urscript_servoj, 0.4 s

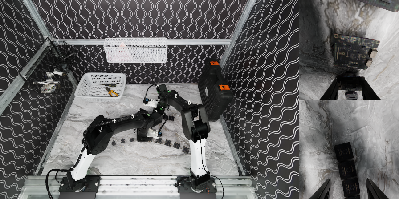R joints 21 122 94 -45 -17 -51, 426 -95 60, 16 37 -91, 96 -28 5, 56. L joints -55 128 98 -67 -7 33, 250 -6 28, 3 16 -99, -100 -4 -4, 37. Camera -125 -62 879, 63 0 -78, 0 -100 0
servoj([0.3613, 2.1220, 1.6411, -0.7828, -0.2951, -0.8986]) # right
rq_move(100) # right
servoj([-0.9621, 2.2261, 1.7184, -1.1634, -0.1191, 0.5794]) # left
rq_move(154) # left

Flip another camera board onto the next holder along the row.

rq_move(99) # right
servoj([-0.9633, 2.2132, 1.7076, -1.1453, -0.1182, 0.5775]) # left
rq_move(167) # left
